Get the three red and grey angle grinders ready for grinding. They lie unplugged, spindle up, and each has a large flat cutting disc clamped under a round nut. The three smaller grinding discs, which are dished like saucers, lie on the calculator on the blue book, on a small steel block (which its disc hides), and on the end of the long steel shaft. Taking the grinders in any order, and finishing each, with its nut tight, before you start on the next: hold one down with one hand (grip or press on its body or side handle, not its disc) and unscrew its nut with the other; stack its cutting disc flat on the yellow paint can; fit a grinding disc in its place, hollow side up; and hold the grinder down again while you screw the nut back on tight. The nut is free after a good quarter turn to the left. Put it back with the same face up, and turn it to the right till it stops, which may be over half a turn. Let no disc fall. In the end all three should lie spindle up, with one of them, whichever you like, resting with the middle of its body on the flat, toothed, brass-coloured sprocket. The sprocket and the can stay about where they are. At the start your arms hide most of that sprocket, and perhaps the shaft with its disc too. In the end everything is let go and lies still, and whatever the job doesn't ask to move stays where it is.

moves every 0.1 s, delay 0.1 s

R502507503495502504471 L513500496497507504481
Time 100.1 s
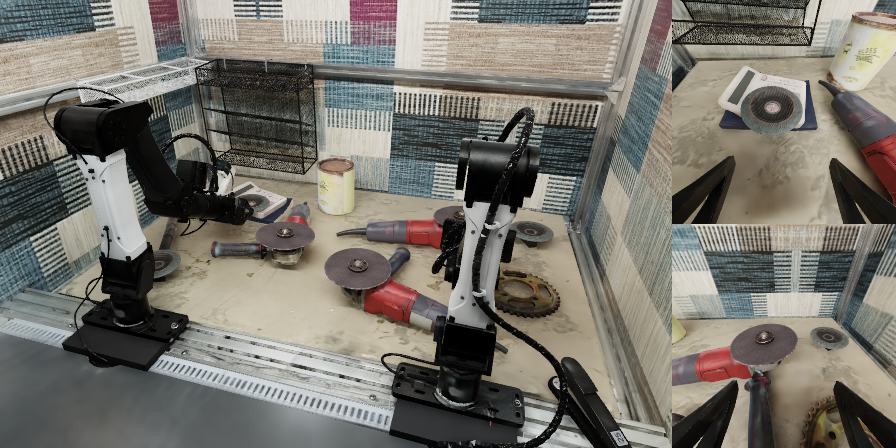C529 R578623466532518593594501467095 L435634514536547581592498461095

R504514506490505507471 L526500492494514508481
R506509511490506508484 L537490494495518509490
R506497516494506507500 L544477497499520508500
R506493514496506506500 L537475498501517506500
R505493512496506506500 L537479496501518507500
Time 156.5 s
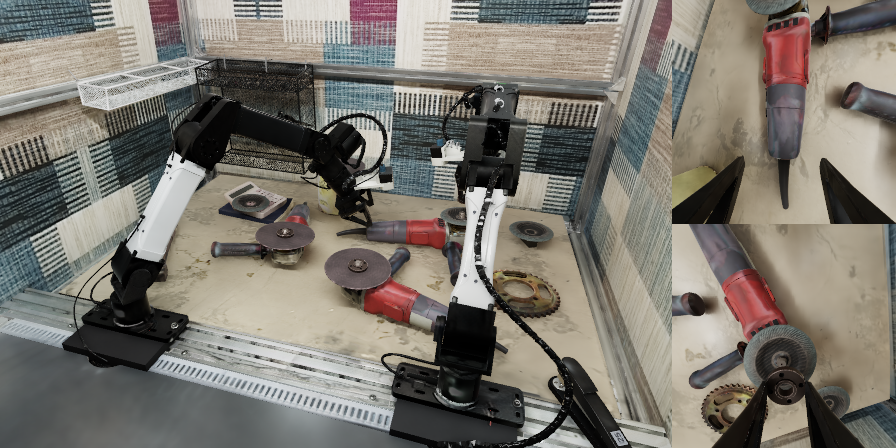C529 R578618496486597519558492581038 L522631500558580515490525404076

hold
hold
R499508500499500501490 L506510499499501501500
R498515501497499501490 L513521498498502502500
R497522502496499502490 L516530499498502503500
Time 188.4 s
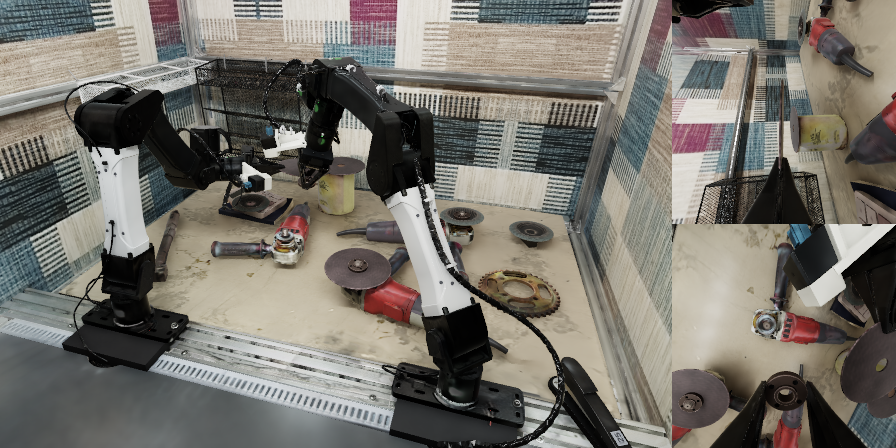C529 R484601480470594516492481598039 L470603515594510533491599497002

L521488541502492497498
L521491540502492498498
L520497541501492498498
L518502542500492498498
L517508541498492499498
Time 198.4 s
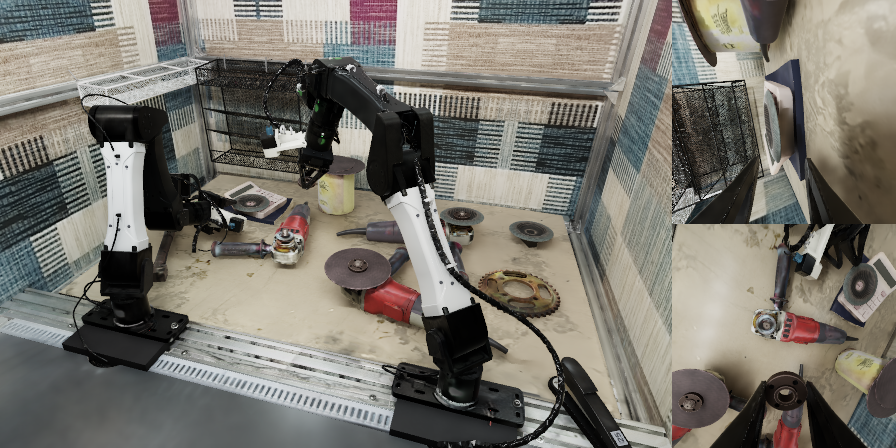C529 R484601480470594516492481598039 L431639524553533578476594476046

hold
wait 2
L505501507500501500500
L509501513501502500500
L513502516502503500500
L513504514
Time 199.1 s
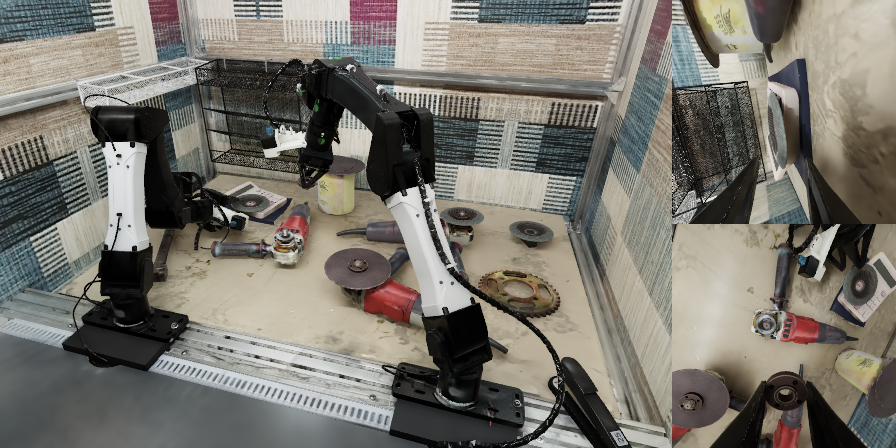C529 R484601480470594516492481598039 L433639528555531578476595479046

L509503508500502500483
L504501505500501500483
L501502502500500500474
L500503500499500500483
L500504499499499500490
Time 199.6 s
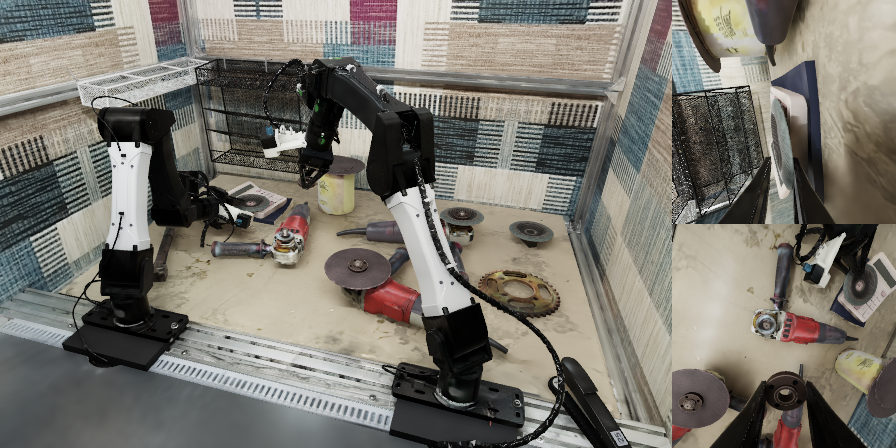C529 R484601480470594516492481598039 L436639530556530577476595480014

hold
hold
hold
L499494497501499500487
L498486494503499500487
L498486493502499500492
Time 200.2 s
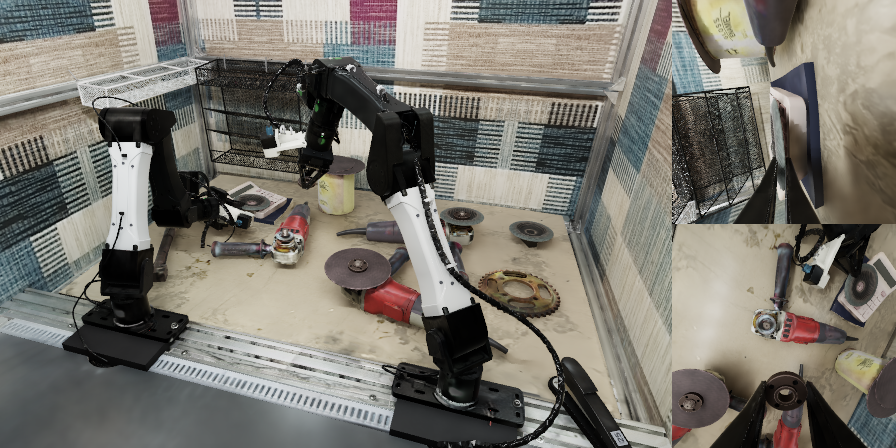C529 R484601480470594516492481598039 L436638530557529577476595482008

L497486492502499500492
L497485495502499500492
L498483498503499500492
L498478499505499500492
L499473499507499500492
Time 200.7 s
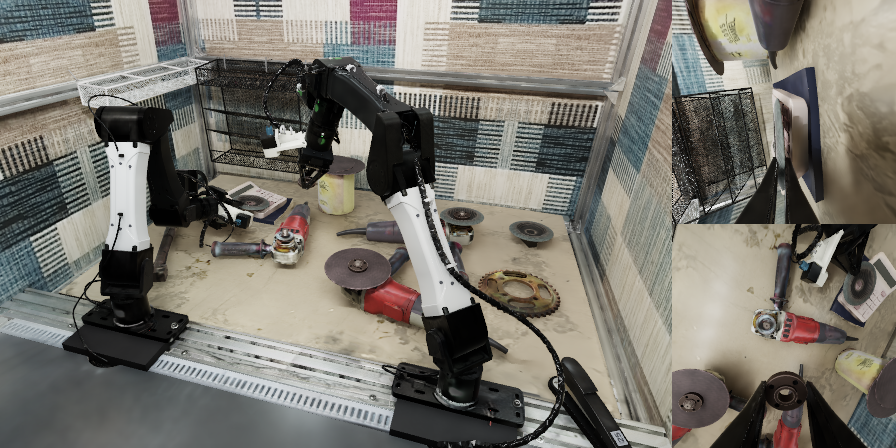C529 R484601480470594516492481598039 L436637528557529577476595481008

L502469495508502499492
L506465491508504499492
L513468479506510497492
L520473467503516496493
L518481470501515497492
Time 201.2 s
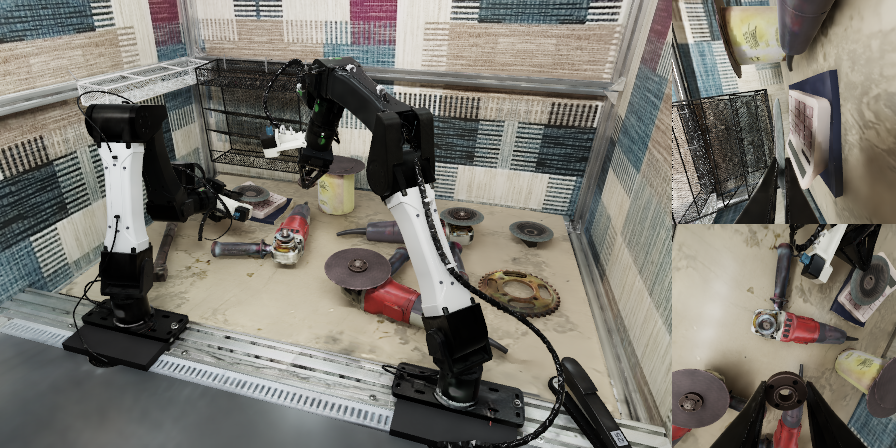C529 R484601480470594516492481598039 L438629524561524575477597488008

L520482466500516497492
L520480463501517496492
L521480460501517496492
L521479457501519495492
L521479455500520495493
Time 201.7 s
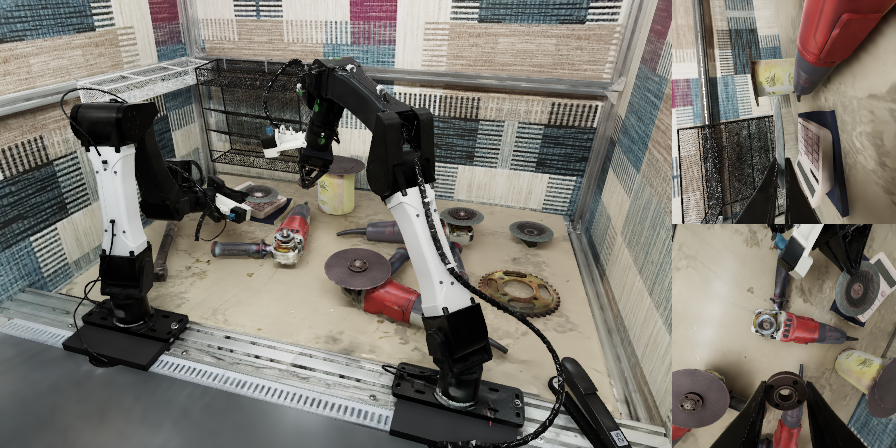C529 R484601480470594516492481598039 L445624512575522562479597491008

L518481458500518495493
L518480457500518495492
L518479456500519494493
L515482462500516495493
L515482460501516495493
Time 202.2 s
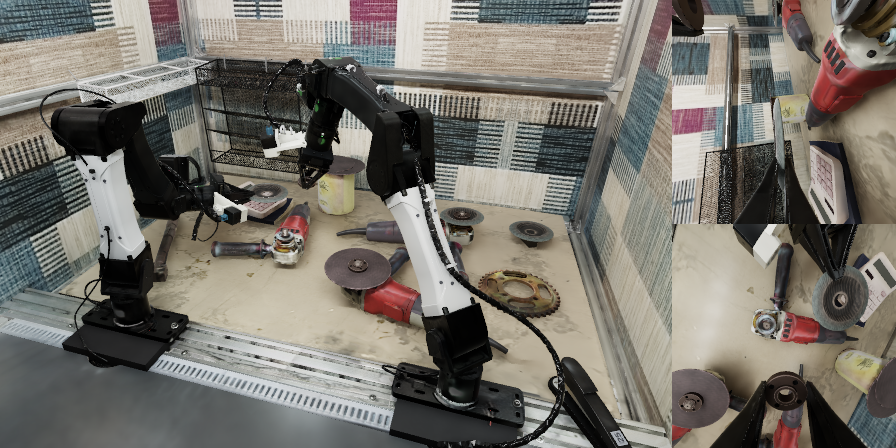C529 R484601480470594516492481598039 L451616498588516546484599497008

L515483457501517495493
L513485459500515496493
L514491457502516497493
L514498455503516498493
L512503460502513499493
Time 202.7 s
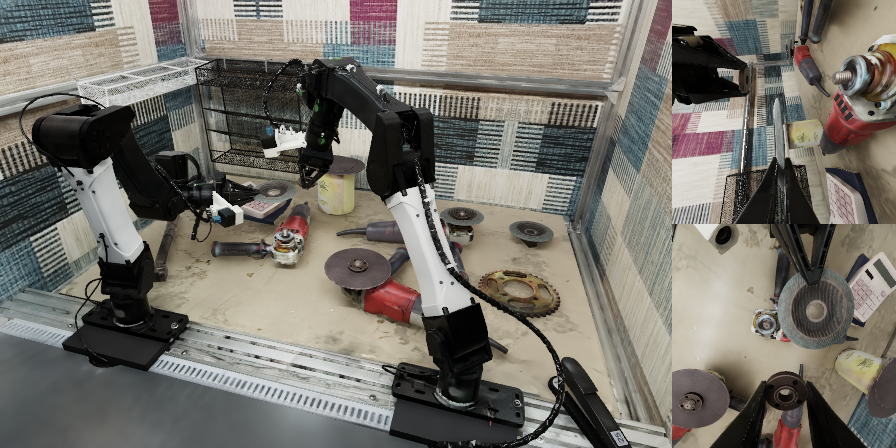C529 R484601480470594516492481598039 L457612485595511529488599503008

L510508466502511500493
L508510474503509501493
L507514477502508502493
L505515481501507502493
L503515484500505502493
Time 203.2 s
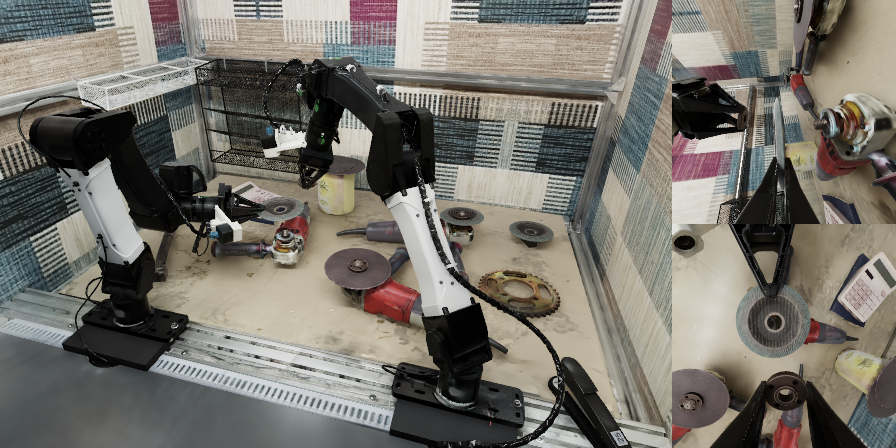C529 R484601480470594516492481598039 L461617475598513518486599504008

L502513487500504502493
L501511489500503501493
L500507492
L500503497
L501499500503501500493
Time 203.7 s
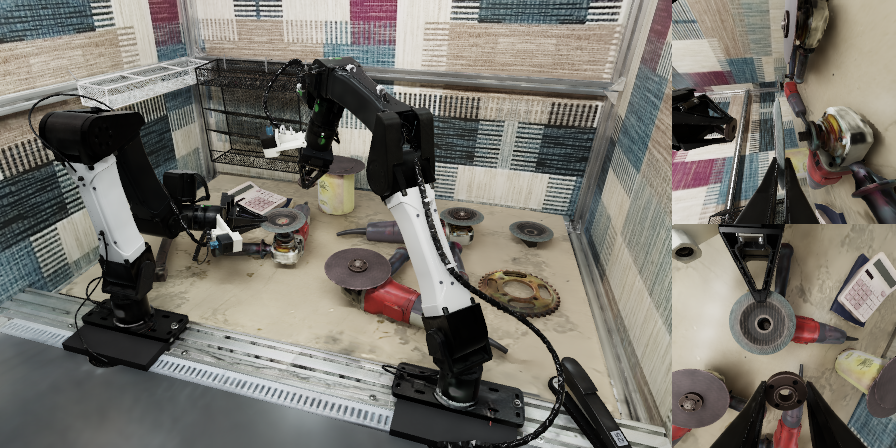C529 R484601480470594516492481598039 L462621473598515516485599503008

L502496503503500500493
L503495505504500500493
L503494506504499500493
L502495506503499500493
L500497504
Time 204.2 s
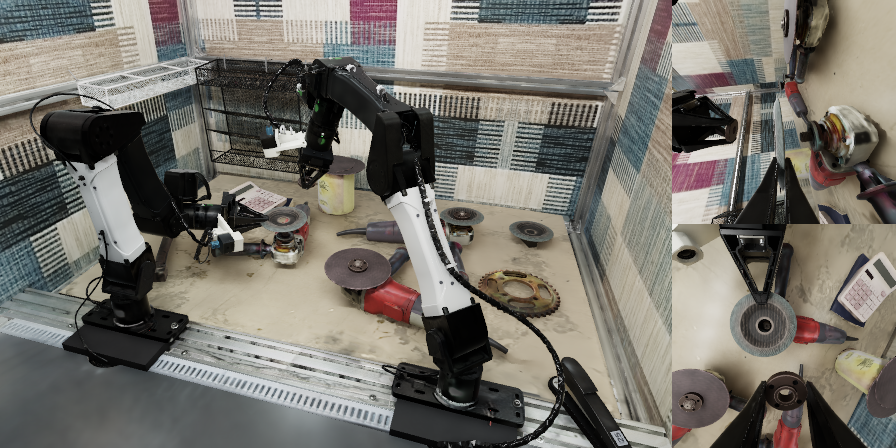C529 R484601480470594516492481598039 L463620473598514515485599505008

L500497504
L500497503
L500497503
L500498503
L500499502
hold
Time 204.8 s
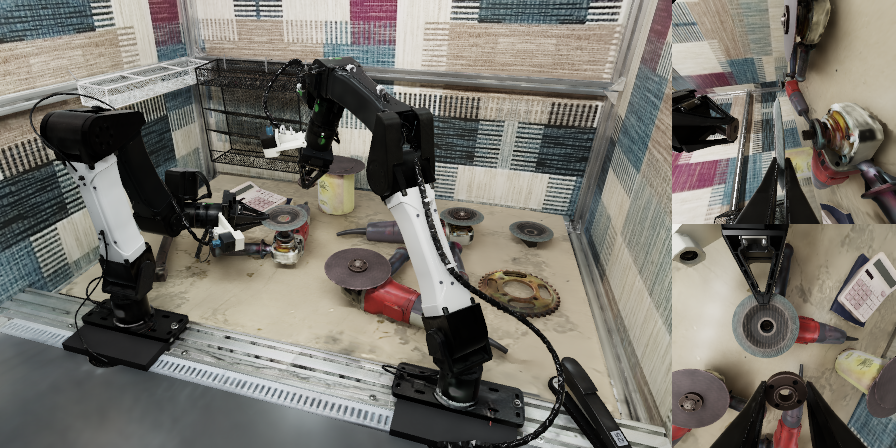C529 R484601480470594516492481598039 L463620474598514516485599506008

hold
hold
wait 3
L500504500499500500493
L500509500497500501493
L500514500495500501493
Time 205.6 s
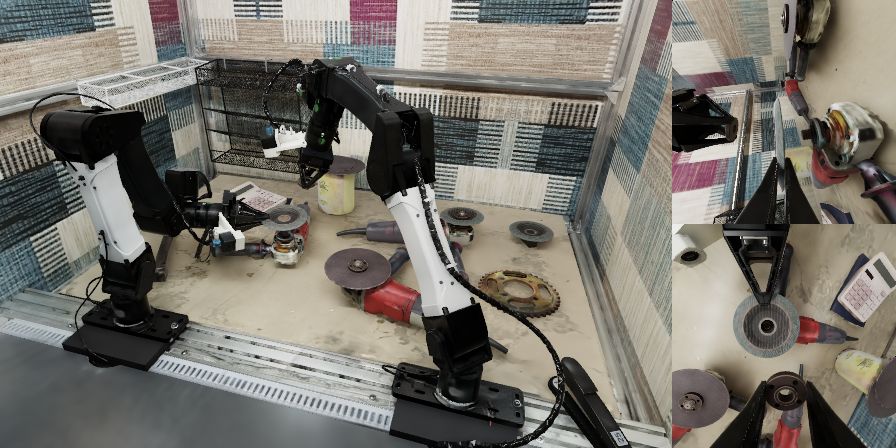C529 R484601480470594516492481598039 L463620474598515516484599505008

L500516500494501502493
L500512500495501501493
L501506500
L501503498
L501502498
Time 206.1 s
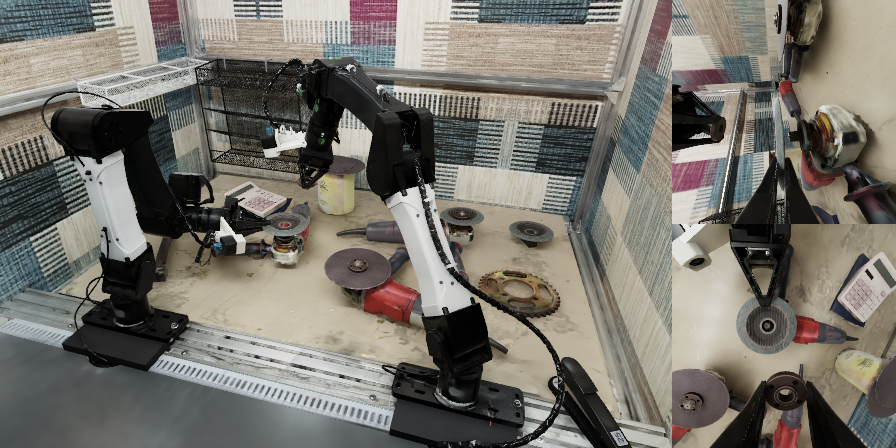C529 R484601480470594516492481598039 L463624474597517515482598500008

L500502498
L500502499
L500502499
hold
L500499498
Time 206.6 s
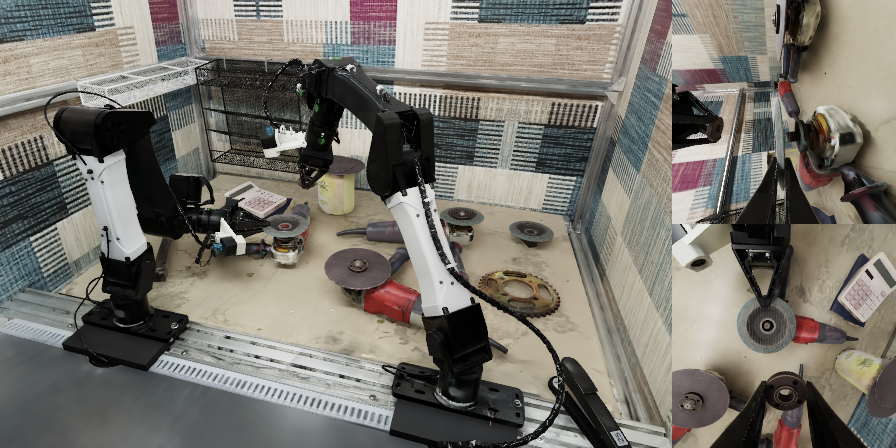C529 R484601480470594516492480598039 L463625474597518515482598499008

L501502498
L501506497498501500493
L500507497497500501493
L500508497496500501493
L500508497496500501493
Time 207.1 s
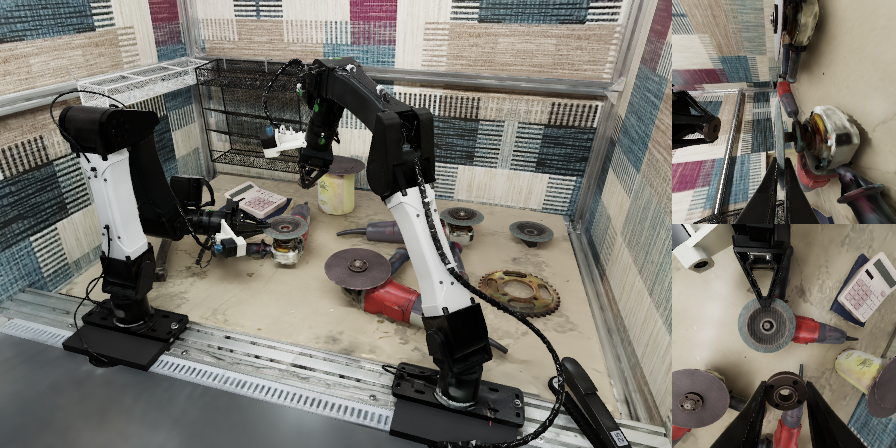C529 R484601480470594516492480598039 L463626475597518515482598499008

L500510497495500501493
L499510497495500501493
L500507497497500501493
L500504497
L500502497
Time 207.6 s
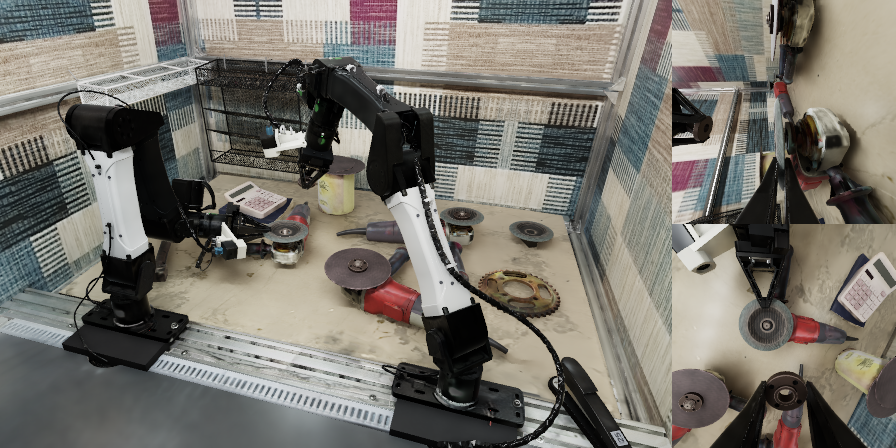C529 R484601480470594516492480598039 L463628474597519514481598495008

L500502497
L500502497
L500502497
L500502497
L499502498
L499502498
L499502498
L499502499
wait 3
R491512497497497499490 L500500500499500500531
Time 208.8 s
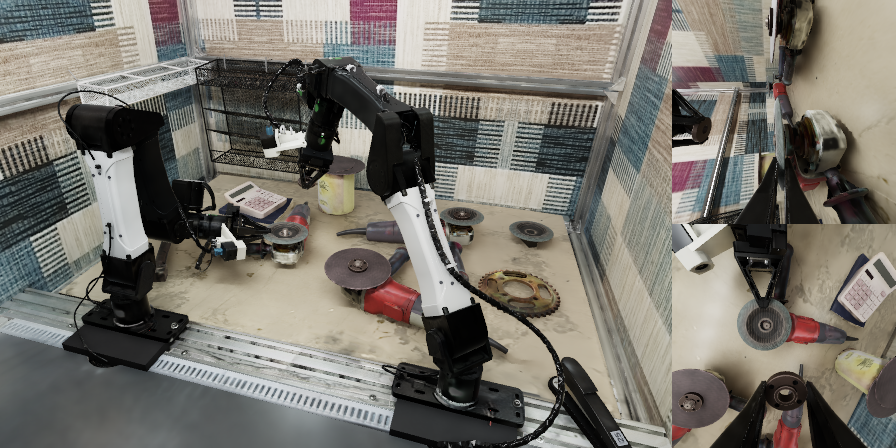C529 R484601480470594516492480598039 L463629474597520514481598495008

R483524493494494499490 L499500501499500500531
R478531491491493499490 L499500501499500500523
R473543490489492498490 L497500500500499500500
R468552488487491497490 L496499498500498500500
R472546488488492498490 L495498498
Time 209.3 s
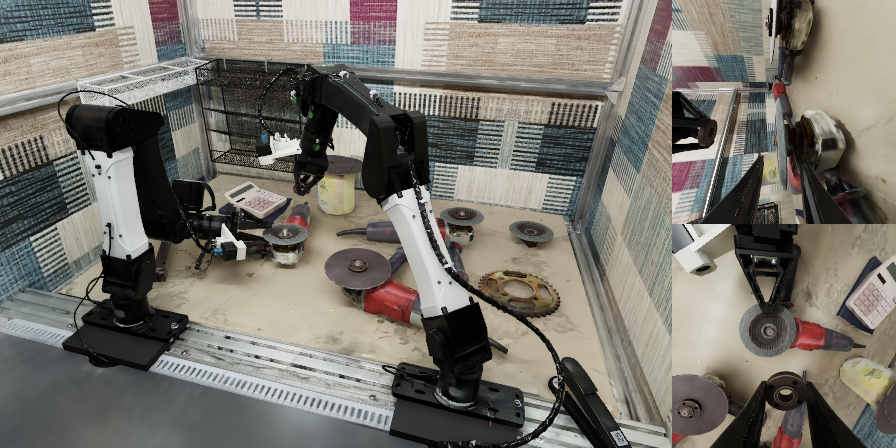C529 R479608479472595509486486598039 L463629473597520514481598494037

R479534492492494499490 L489499498500496500500
R487522495495496499490 L483500499500493500500
R491513497497497500490 L478503494497492500500
R492512497497498500490 L476503490496493500500
R492513497497498500490 L475500490496493499500
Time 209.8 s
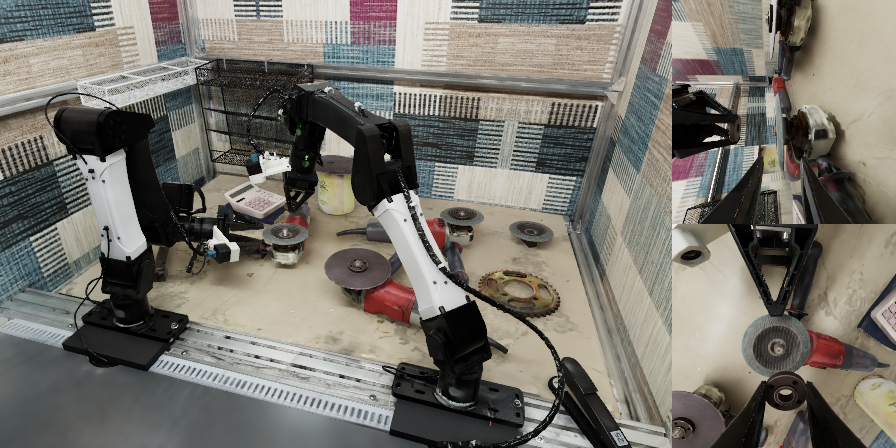C529 R475615477473596504483491598039 L456629472596520522482598492037

R492513497497498500490 L475498489496493499500
R492513497497498500490 L482502492492495500525
R493513496497498500490 L490506496487497500525
R493512496497498500490 L494509500483498501514
R495510497497498500490 L494508504481497501500
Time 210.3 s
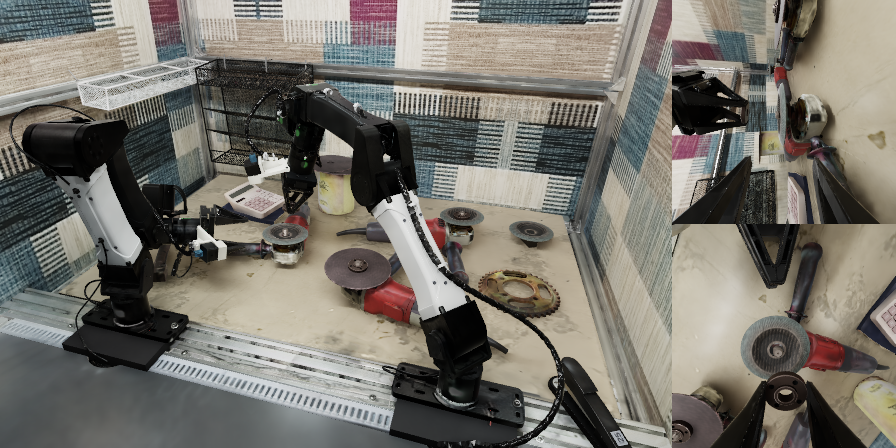C529 R474616477473596504482491598039 L450628470594521528483597483062

R498508498497499500490 L493503508482496501500
R500504499 L493503507482495501500
R501498499 L492507505480494502500
R502494499 L491508504479494502500
R502494499 L490508505479493503500
